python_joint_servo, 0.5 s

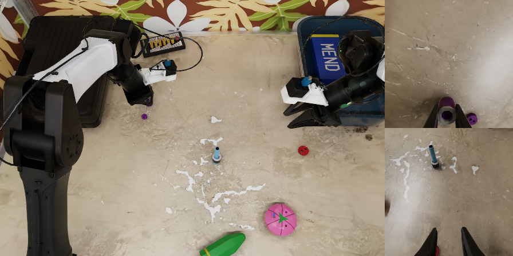R joints 3 115 90 -67 -42 -94, 364 -173 111, -8 66 -75, 99 12 -1, 30. L joints -9 135 111 -58 13 54, 474 190 24, 8 -23 -97, -91 -42 2, 21. Camera 18 24 703, 47 5 -88, 3 -100 -4
right.servo_j([0.048, 2.002, 1.566, -1.173, -0.728, -1.647])
right.gripper.move(0.030)
left.servo_j([-0.165, 2.354, 1.930, -1.005, 0.218, 0.951])
left.gripper.move(0.021)

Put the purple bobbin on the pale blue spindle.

left.servo_j([-0.297, 2.193, 1.856, -1.102, 0.243, 1.124])
left.gripper.move(0.016)
